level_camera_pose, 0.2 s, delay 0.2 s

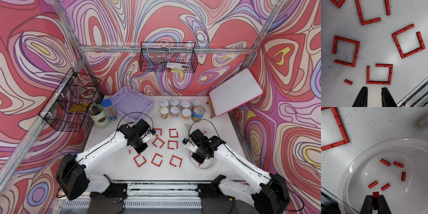R 225 798 270, -1 99 15, 64 -11 76, 6. L -106 769 311, 15 98 12, 63 0 -78, 19. Camera 896, 0 78 63, 100 -1 0
R556699317499599515564489576006 L473692328515598512563500422019

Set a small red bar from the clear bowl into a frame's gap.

R544696312497599514556490582000 L474692328515598512563500422019
